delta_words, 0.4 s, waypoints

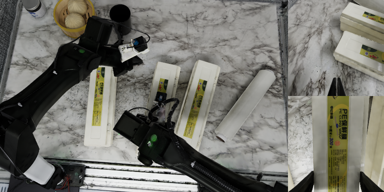R 34 683 52, 9 94 33, 97 -1 -23, 72. L -20 647 258, 74 66 14, 20 -2 -98, 0. Camera 780, 0 98 21, 100 0 0

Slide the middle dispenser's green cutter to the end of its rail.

R left 15 up 6 away 6 tipaway 2 ccw 1 tipleft 13 close 6
